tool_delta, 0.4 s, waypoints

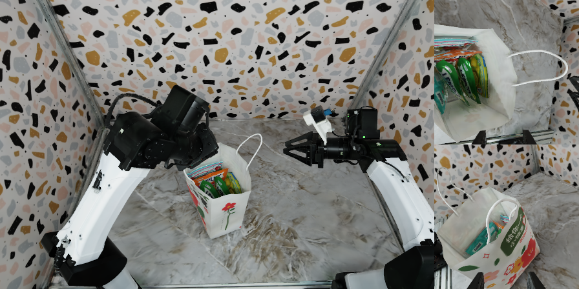R 199 552 441, -92 28 25, 35 35 87, 36. L -18 486 380, 41 76 50, 80 -56 21, 28. Camera 883, 0 77 63, 100 0 0

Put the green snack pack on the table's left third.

R505485503509499502499 L485494485500495498499
